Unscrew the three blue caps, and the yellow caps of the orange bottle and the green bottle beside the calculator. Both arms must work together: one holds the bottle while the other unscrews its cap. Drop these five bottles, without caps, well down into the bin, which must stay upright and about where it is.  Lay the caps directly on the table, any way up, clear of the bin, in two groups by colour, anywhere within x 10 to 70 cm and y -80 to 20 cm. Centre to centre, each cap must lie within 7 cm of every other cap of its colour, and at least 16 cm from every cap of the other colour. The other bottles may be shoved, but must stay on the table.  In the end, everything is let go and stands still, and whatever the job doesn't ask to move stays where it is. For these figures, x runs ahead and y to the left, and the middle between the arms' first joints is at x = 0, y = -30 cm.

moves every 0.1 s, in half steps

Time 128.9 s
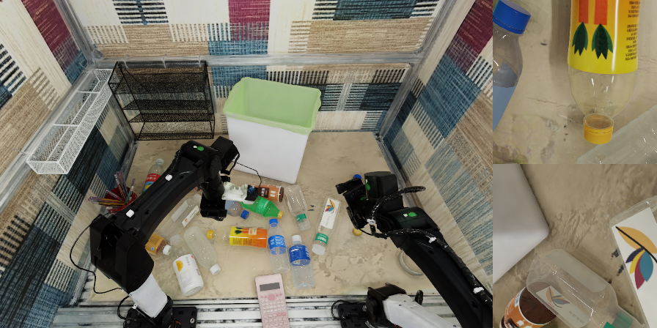C551 R572671358483571568544567441087 L478674350510600501489502401073

R497486504 L485518465487506506500
R499490503 L485512465487506506500
R500496500 L485510463487506504500
L485508463487506504500
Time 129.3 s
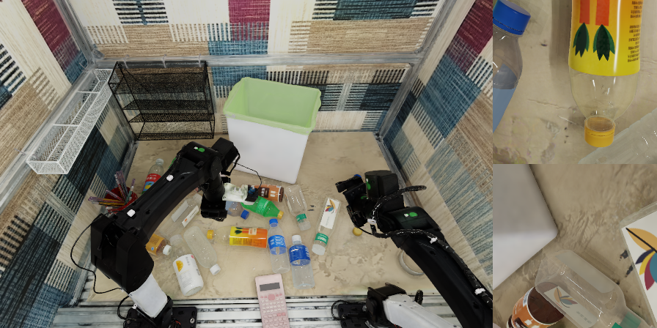C551 R572669359483570570544569442087 L478676351510600500489502401073

L485508463487506504500
L486502467488506503500
L490496474490504502500
L495494480494502501500
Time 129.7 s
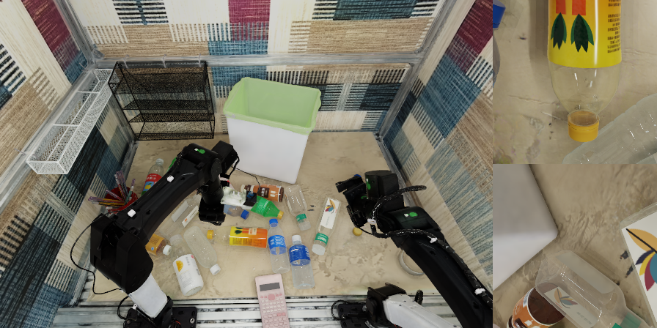C551 R572669359483570570544569442087 L477677348507600496487497401073

L498496487
L502498495
hold
hold
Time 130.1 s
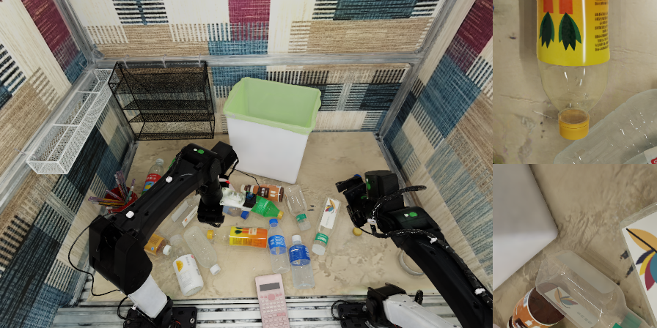C551 R572669359483570570544569442087 L476676346507600495486496401073

hold
hold
L516520501
L531538501
L543556502
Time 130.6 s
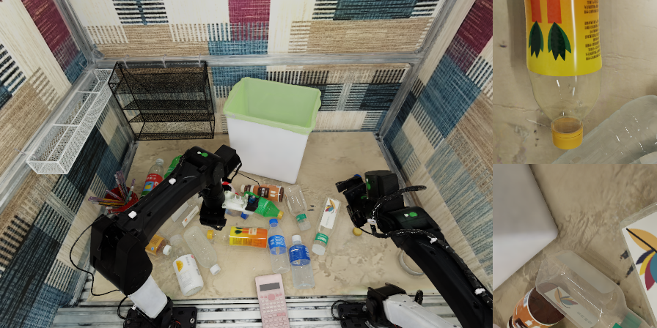C551 R572669359483570570544569442087 L479679344507600493484495401073

L550566507
L551574513504494498500
L551582518502492499500
L547584520504492498500
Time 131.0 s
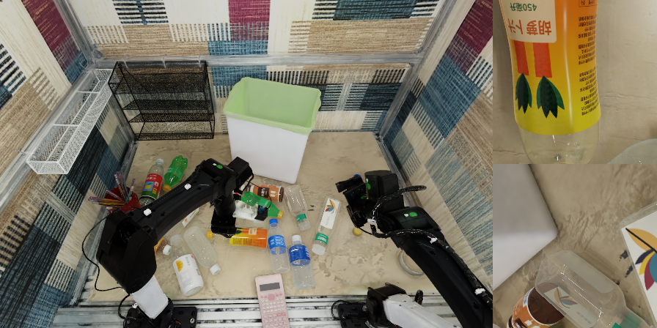C551 R572669359483570569544569442087 L485689343507600493483494402073

L543584521504492498500
L538586519504494498500
L534588519504494498500
L528590518504494498500
